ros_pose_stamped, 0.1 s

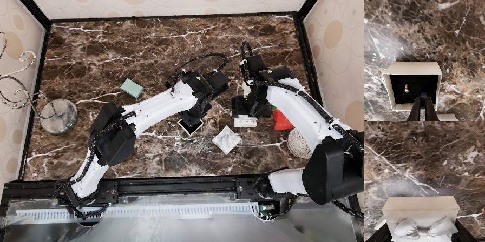R 245 -246 92, -1 0 -100, -5 -100 0, 75. L 251 -68 55, -1 1 -100, 66 -75 -1, 7. Camera 4 -27 811, 30 0 -95, -3 -100 -1
right_pose: {position: {x: 0.2454, y: -0.2457, z: 0.0924}, orientation: {x: 1.000, y: -0.023, z: -0.007, w: 0.001}}
right_gripper: {position: 0.0747}
left_pose: {position: {x: 0.2508, y: -0.0675, z: 0.0555}, orientation: {x: -0.936, y: -0.351, z: 0.003, w: 0.005}}
left_gripper: {position: 0.0068}

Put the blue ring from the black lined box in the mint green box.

right_pose: {position: {x: 0.2453, y: -0.2457, z: 0.0923}, orientation: {x: 1.000, y: -0.023, z: -0.008, w: 0.001}}
right_gripper: {position: 0.0719}
left_pose: {position: {x: 0.2477, y: -0.0636, z: 0.0689}, orientation: {x: -0.936, y: -0.351, z: 0.004, w: 0.007}}
left_gripper: {position: 0.0027}
